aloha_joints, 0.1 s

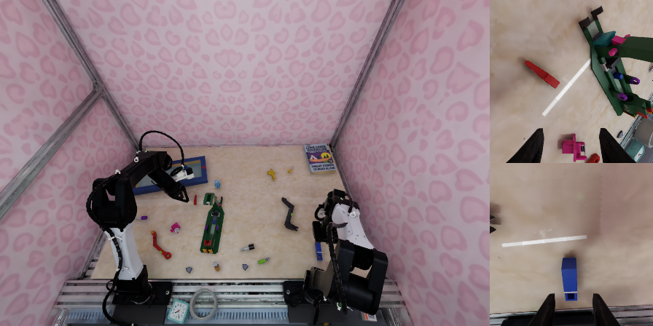R joints -19 75 45 -63 2 -14, 169 -369 64, -8 0 -100, -10 -100 1, 37. L joints -2 119 94 -76 29 40, 351 209 87, -21 -48 -85, -57 -65 50, 56. Camera -114 -80 884, 64 1 -77, 0 -100 -2
[-0.042, 2.084, 1.649, -1.330, 0.510, 0.697, 0.59, -0.340, 1.312, 0.786, -1.105, 0.027, -0.241, 0.39]

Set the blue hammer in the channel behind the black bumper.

[-0.042, 2.084, 1.649, -1.330, 0.510, 0.697, 0.58, -0.337, 1.316, 0.786, -1.109, 0.028, -0.243, 0.40]
